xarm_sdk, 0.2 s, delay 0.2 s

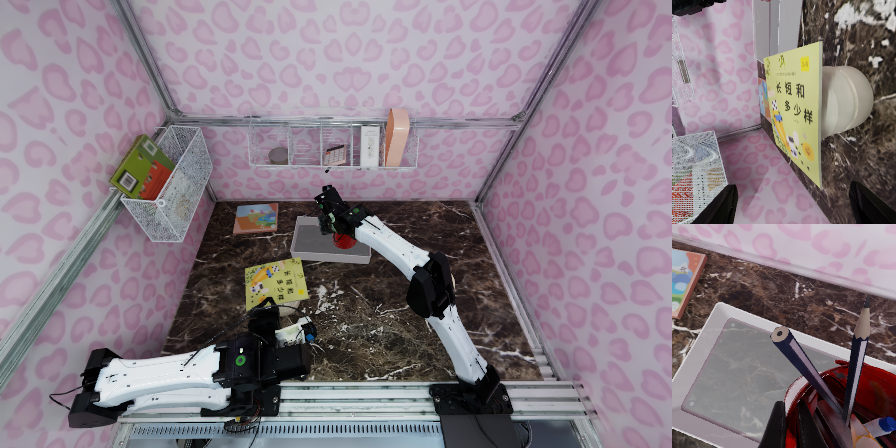R 499 66 156, 67 16 -73, 27 -96 3, 8. L 165 219 182, 87 6 -48, -48 -7 -88, 78. Camera -115 58 880, 64 -1 -77, -1 -100 0
right.set_servo_cartesian([499.1, 66.4, 155.9, 177.3, -43.2, 17.3])
right.set_gripper_position(70)
left.set_servo_cartesian([164.7, 219.0, 182.2, -118.9, -1.8, -85.0])
left.set_gripper_position(716)

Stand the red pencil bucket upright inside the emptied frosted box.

right.set_servo_cartesian([498.1, 75.5, 147.9, 179.6, -43.3, 17.1])
right.set_gripper_position(0)
left.set_servo_cartesian([164.7, 219.2, 182.1, -118.9, -1.8, -85.0])
left.set_gripper_position(721)
